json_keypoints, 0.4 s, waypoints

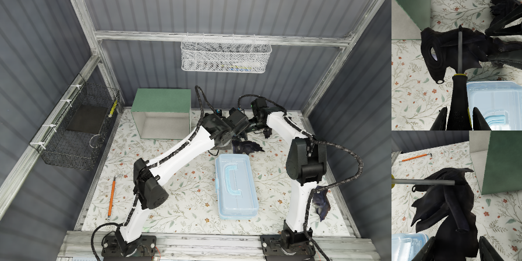R 433 -95 173, 2 87 -48, 99 -10 -13, 45. L 333 -30 240, 51 -1 -86, -3 -100 -1, 25. Camera -114 58 877, 62 -1 -78, -1 -100 1
{"right": {"points": [430.0, -199.5, 231.4, 400.5, -91.3, 177.6, 464.8, -97.8, 168.9]}, "left": {"points": [271.6, -28.6, 343.2, 332.6, -52.3, 240.1, 334.0, -6.9, 240.5]}}

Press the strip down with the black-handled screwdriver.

{"right": {"points": [429.8, -199.4, 232.1, 405.6, -91.8, 177.4, 459.4, -97.3, 170.0]}, "left": {"points": [272.5, -29.9, 331.8, 335.1, -49.6, 229.9, 336.2, -15.2, 229.7]}}
